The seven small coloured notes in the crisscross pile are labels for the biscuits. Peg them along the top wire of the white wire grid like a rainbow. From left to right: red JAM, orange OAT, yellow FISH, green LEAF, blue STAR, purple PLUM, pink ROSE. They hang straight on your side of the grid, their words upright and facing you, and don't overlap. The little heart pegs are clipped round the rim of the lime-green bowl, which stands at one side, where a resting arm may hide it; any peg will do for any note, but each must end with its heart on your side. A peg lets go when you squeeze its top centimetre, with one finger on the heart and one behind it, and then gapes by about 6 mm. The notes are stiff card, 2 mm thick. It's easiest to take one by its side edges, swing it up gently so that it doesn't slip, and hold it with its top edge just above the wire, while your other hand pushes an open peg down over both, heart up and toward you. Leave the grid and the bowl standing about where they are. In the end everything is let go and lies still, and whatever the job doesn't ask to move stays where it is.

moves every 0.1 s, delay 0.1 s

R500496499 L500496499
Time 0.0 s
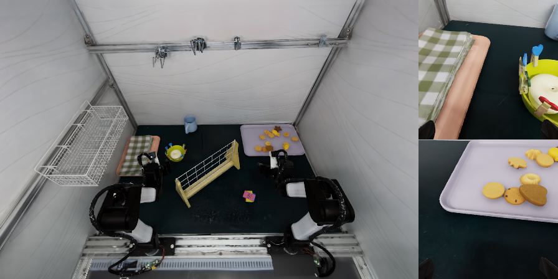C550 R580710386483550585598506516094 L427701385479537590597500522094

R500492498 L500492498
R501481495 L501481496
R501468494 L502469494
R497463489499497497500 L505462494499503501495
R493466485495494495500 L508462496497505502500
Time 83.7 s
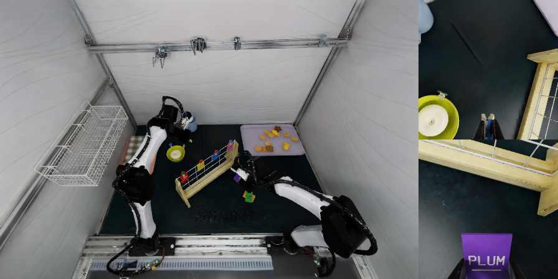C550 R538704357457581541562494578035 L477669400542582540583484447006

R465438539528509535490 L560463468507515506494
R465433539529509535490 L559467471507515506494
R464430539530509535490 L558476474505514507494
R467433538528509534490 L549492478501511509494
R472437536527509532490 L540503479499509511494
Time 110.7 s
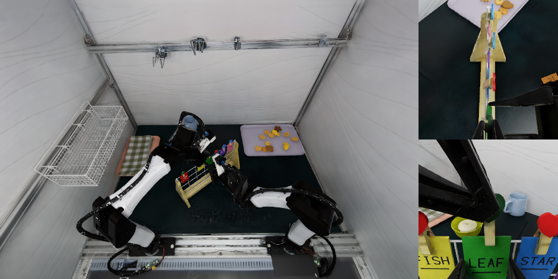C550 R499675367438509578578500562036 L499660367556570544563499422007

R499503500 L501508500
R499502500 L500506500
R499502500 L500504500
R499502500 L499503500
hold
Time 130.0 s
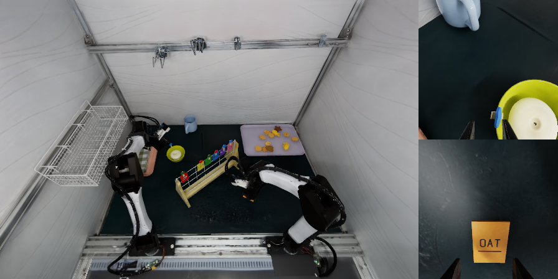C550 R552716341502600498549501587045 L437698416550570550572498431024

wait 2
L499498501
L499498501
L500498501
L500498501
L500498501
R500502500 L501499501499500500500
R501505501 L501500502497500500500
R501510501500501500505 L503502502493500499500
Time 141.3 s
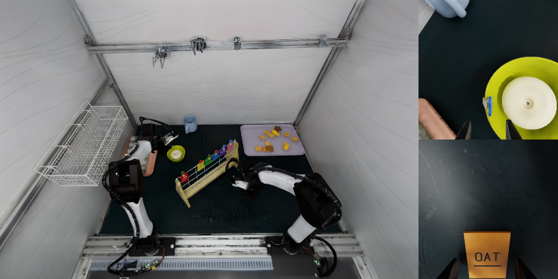C550 R553721341502600497551501586049 L440698410527579555561530427030

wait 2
L502503502
L502505504
L503509508
L504515511
L504518513
L504521513498499500500
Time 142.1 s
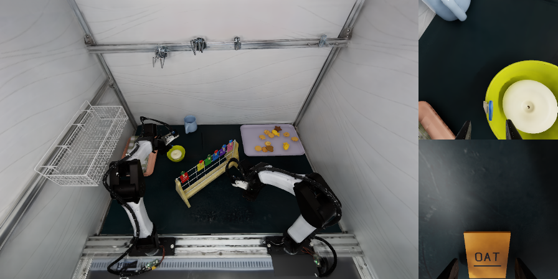C550 R553721341502600497551501586049 L441699411527578556561531427030

L502518511
L500512511
L499507510
L499506509
L499506508
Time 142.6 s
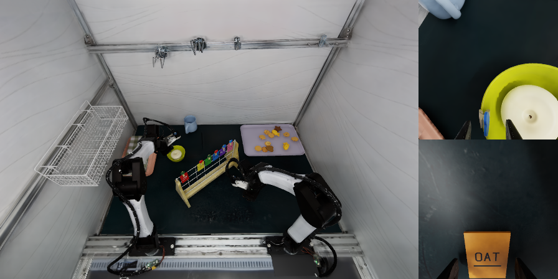C550 R553721341502600497551501586049 L442702412527579555560531426030

L499507507
L499507507
L499507505
L499504503
L499501502
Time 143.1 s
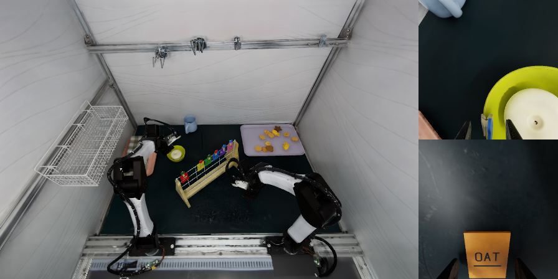C550 R553721341502600497551501586049 L442704413527579555561530427030

hold
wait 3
R500502500
R500504500 L500502499
R500506500 L500502500
R500507500 L500502500
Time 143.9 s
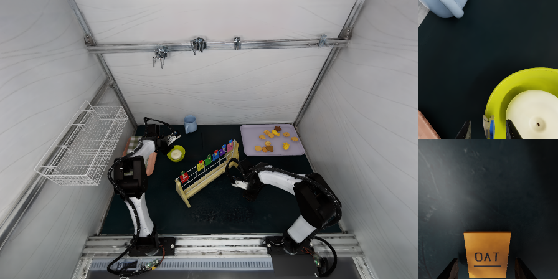C550 R553721341502600497551501586049 L442704414527579555561530427030

R499507501 L500502500499501500470
R499506501 L500501500500501500470
R500505501500500500476 L501500500500501500489
R500505500500500499476 L502499499500501500493
R500506499499500499487 L501499499500501500493
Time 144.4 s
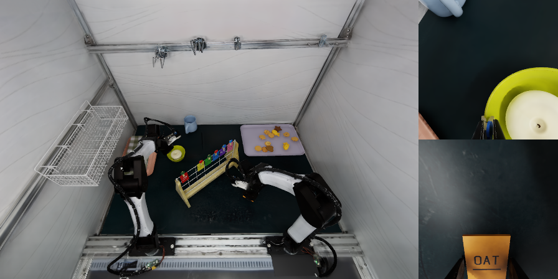C550 R552722341501600498551501586032 L442704414527580555561530427008

R500505499 L501499499500501500493
R501504500
R501504500
R501504500
R501504499
R501504499
R501504499
R501504499
R501504499
R501503499
R501504499
R501504499
R501504499
R501504499
R501502499
R501500499
R501500499499500499520
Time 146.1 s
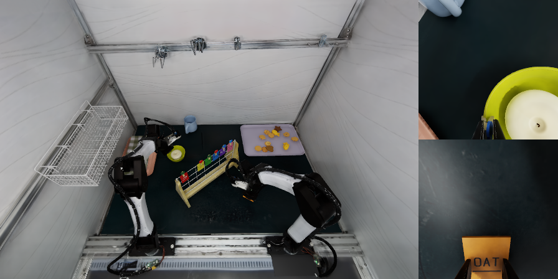C550 R552722342501600498551501586026 L442704414527580554561530426008

R501501499499500499520
R501501499499500499511
hold
hold
hold
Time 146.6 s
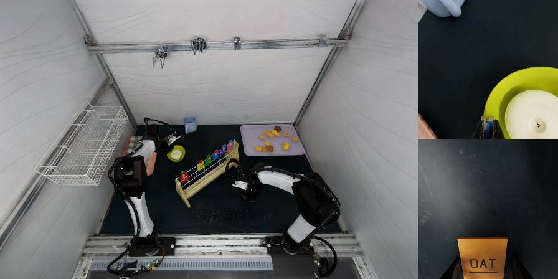C550 R553723342502600498551501586045 L442704414527580554561530426008

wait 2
R500500500
R500501500
R500502501
R500503500
R500503500
R500503499
R500503499500500500480
R501503499500500500480
R501503499500500500489
R501503499500500500491
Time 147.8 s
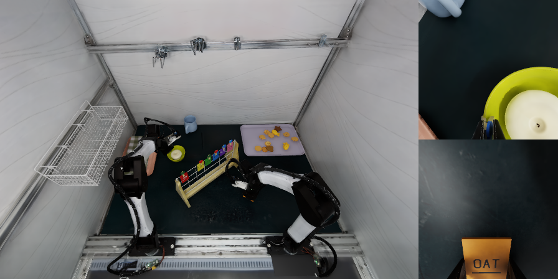C550 R553723342502600498551501586036 L442704414527580554561530426008

R500503499500500500491
R501503499500500500491
R501503499
R501503499
R501503499
R501503499
R500503499
R500503499
R501503499
R501503499
R501503499
R500503499
R501503499
R500500499
R500498499 L500498500499500500493
R492490500503501504490 L500496499498500499493
R485481501506502507490 L500494499497500498493
R469470502512504514490 L501492499496500497493
R453459504518505521490 L502490498495500496493
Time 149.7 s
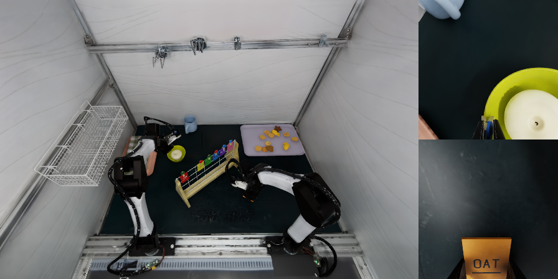C550 R551721341500600500552500585036 L443702414529580552560527425008

R441452508523507528490 L505485494495499496493
R436451510525508531490 L507483490494499497493
R434451512525510533490 L512474481494498497493
R432449514526510534490 L516461475495498497493
R432445517527511535490 L522446466496498497493
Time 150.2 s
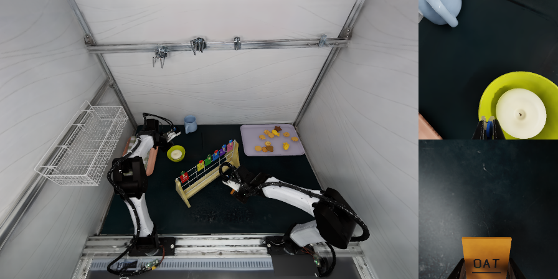C550 R532711340474594524556494583036 L445695410532582548561520424008

R432441520529512536490 L525439460496499497493
R432436521530513537490 L526440454494498497493
R432432522530513539490 L525444450492498497493
R432428522531513540490 L526453446490497497493
R434429522530513540490 L526461443489497498493
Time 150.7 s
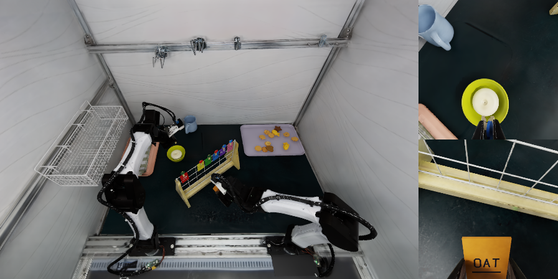C550 R508699342449570551564491576036 L456668396537581546560517422008

R439430521529513539490 L528472437489496498493
R444428521528513539490 L529479434489496498493
R454428522525512537490 L529487433490495499493
R462426522523510535490 L528496434489495500493
R474429520519508530490 L524507446489494501493
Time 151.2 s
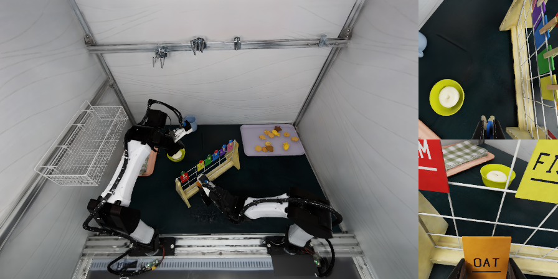C550 R488692347440537571573491567036 L472651369543581540558508419008

R483436515515506524490 L521514458490493502493
R489447509511504518490 L514521475492492503493
R492456506509502514490 L509524486495492503493
R494463504507502511490 L503521497497492503493
R495467503506501510490 L501516504500493503493
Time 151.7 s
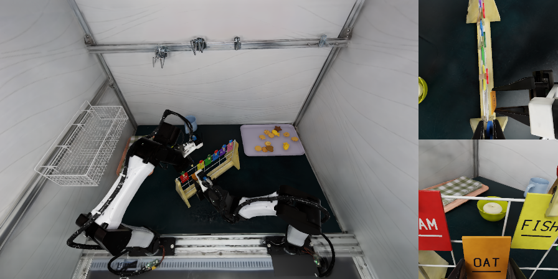C550 R483683351439519577578496563036 L482654351544584531558500418008

R495468503505501509490 L500509509502494502493
R495469502505501509490 L499507510502495502493
R496472502504501508490 L498506510502496502493
R498479501503501506490 L498506510502496502493
R499487499502500503490 L498507510502496503493
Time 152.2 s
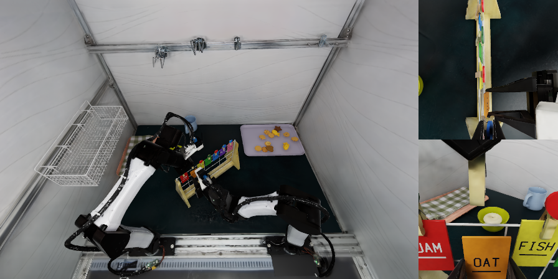C550 R482677352439513578578499562036 L482655350543584532561499420008

R500492499 L497507509502496503493
R500495498 L498506508501497502493
R500495499 L498504506
R501496499 L500502504
R501496499 L500503502
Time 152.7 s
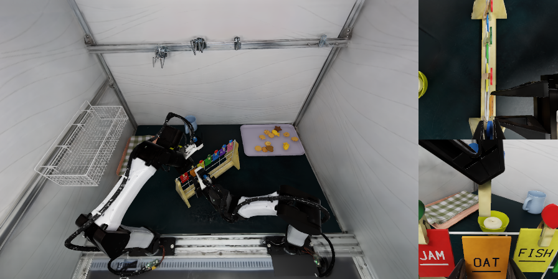C550 R482676352439511578579499562036 L482656352541584535563501422008

R500499500 L500503501
L500503500
R499503500 L501502500
R499503500 L501502500
R499503500
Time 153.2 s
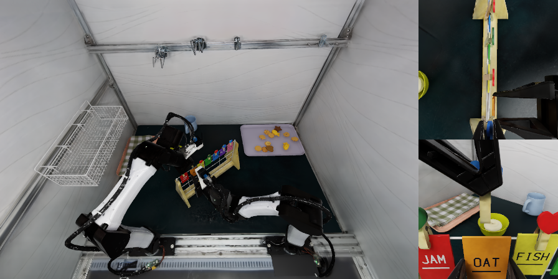C550 R482674351438510578579500562036 L482656353540585535563502422008

R499503500
R499503500
R499503500
R500503500
R500503500
R498503501
R497503501
R496503502
R495506503
R496508502
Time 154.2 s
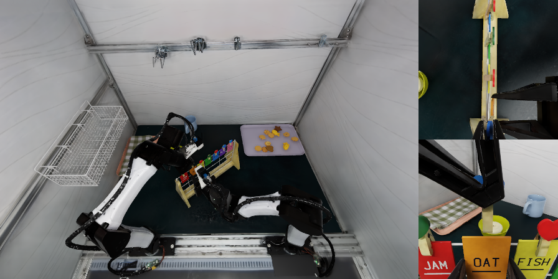C550 R481673352438509578579500562036 L482657353540585534563502422008

R498510502 L501500500
R499510501 L500501500
R500510501
R500510501 L500503500
R499510501 L501506500
R500509501 L501510500
R500506501 L501510501
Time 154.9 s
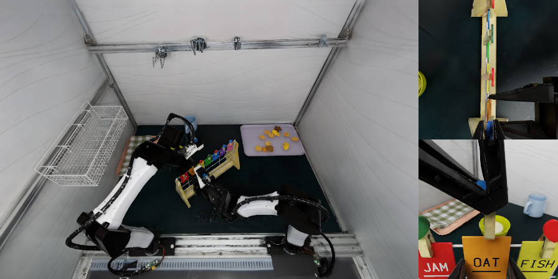C550 R481674352438509578579500562036 L482658353540586533563501422008

R500503501 L501505502
L501501502504500499493
L500498502504500499493
L499497501503500499493
L499496501
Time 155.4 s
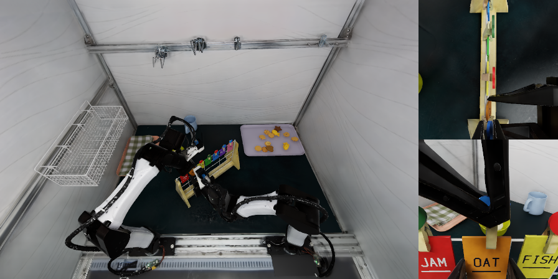C550 R481675352439511578579499562036 L482662353540586533563500422008

L499496501
L500496500
L500496500
L500496500
L499497501
L499498500
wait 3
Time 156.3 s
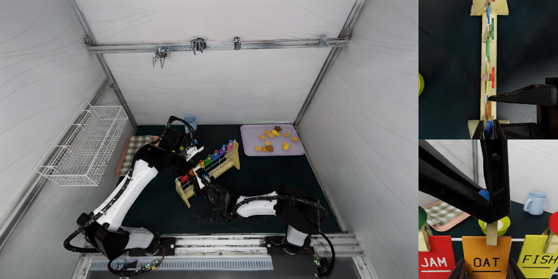C550 R481675352439511578579499562036 L482661353540585534563501422008

hold
L500500501
L499500501
L498500502
R501500500 L498500503
L499501503
R501501500 L498501503
L499504502
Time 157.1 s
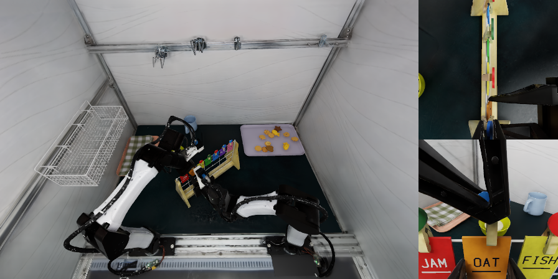C550 R481675352438510578579499562036 L482661353540585534562502422008

L499507502
R500502500 L500508501
R500502500 L500506501
R501502500
hold
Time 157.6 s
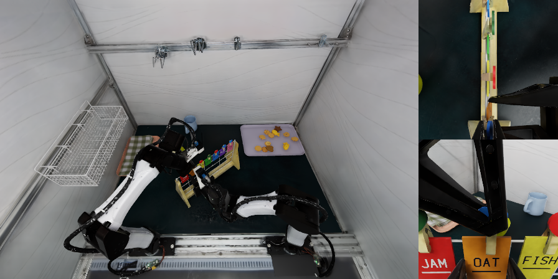C550 R480675352438510578579499562036 L482663353540585533562501422008

hold
hold
L500499501501499499514
L500499501500499500512
L500499501500499500510
hold
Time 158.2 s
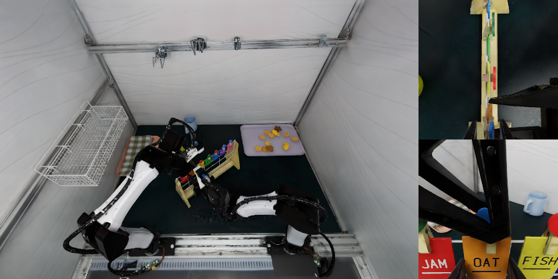C550 R480675352438510578579500562036 L482663353540585534562502422019

hold
hold
R500501500500500499514
R500501500500500499506
hold
hold
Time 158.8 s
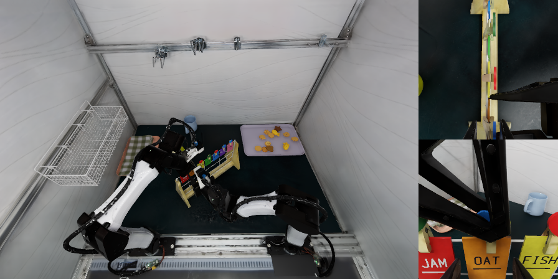C550 R481675352438510578578500562043 L482663353540585534563502422019

hold
hold
hold
R502501498 L499499499
R503501496 L498496498
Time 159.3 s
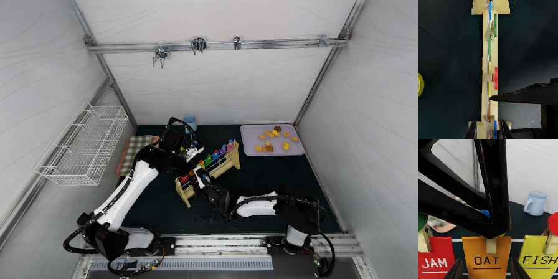C550 R481675352438510578578499562041 L482663353540585534563502422019

R509500491 L494489495
R513497487 L491482492
R522492482 L484478490
R529485480501501504500 L479476487
R536483484501502504500 L470479488
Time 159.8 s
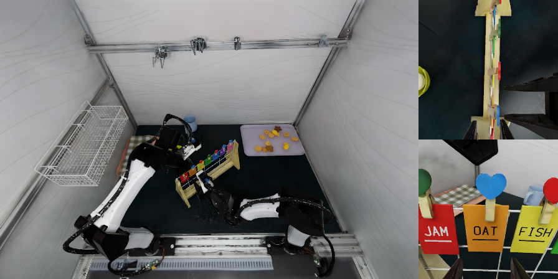C550 R485679348438514577577497563041 L478657353539585536565502424019

R538484487501502505500 L465482489499504500500
R531487492501502504500 L463486490499505499500
R523490494501502504500 L466489491499506499500
R512491498501502503500 L478493490499507499500
R507492500501502503500 L488496491499508499500
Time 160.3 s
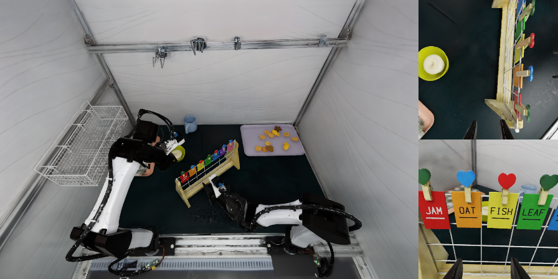C550 R497677343437513577577498563041 L462650353537585537568503427019

R504490501501502504500 L498499492499508498500
R503490501501502504500 L502501494499506498500
R503490501501502504500 L504501495499505498500
R503490501501502504500 L504501496499504498500
R503490500501501504500 L504501497499503498500
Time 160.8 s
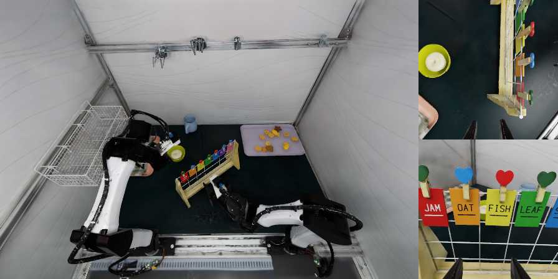C550 R498677343438513577578497563041 L460649352538585536565503424019

R502491500500501503500 L504500497500503498500
R501495500 L503500498
L502501498
L501501499
R498501499
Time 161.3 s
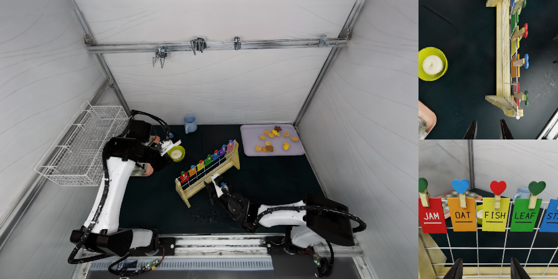C550 R499675343439510578579499562041 L461649351541585535563502422019

R498501499
R498501499 L499502499
L499502499
hold
hold
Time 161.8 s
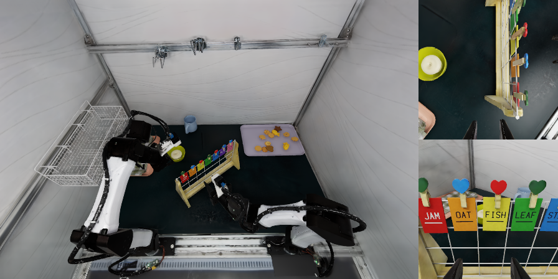C550 R499675343439510578579500562041 L461649351541585534563501422019

hold
hold
hold
hold
hold
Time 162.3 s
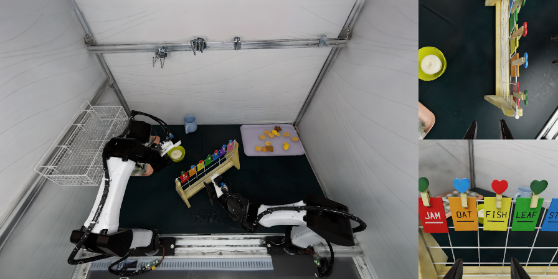C550 R498675343439511578579499562041 L461649351541585534563501422019

hold
hold
hold
hold
hold
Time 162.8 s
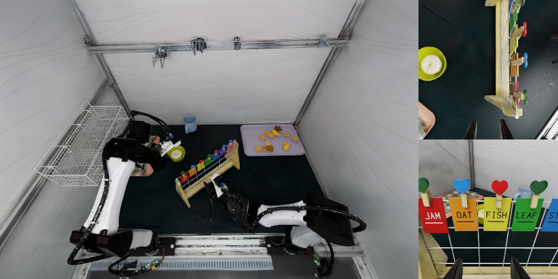C550 R498675343438511578579499562041 L461649351541585534563501422019

hold
hold
hold
hold
hold
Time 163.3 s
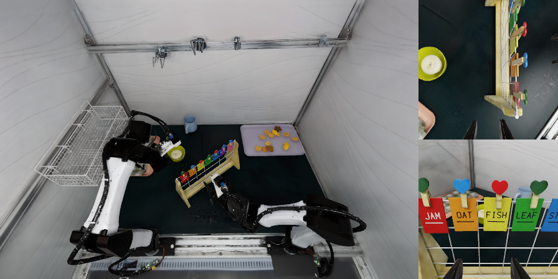C550 R498675343438511578579499562041 L461649351541585534563501422019

hold
hold
hold
hold
hold
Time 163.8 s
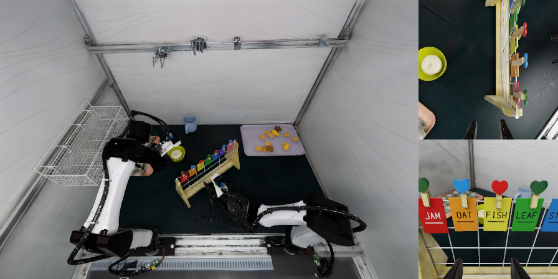C550 R498675343438511578579499562041 L461649351541585534563501422019

done
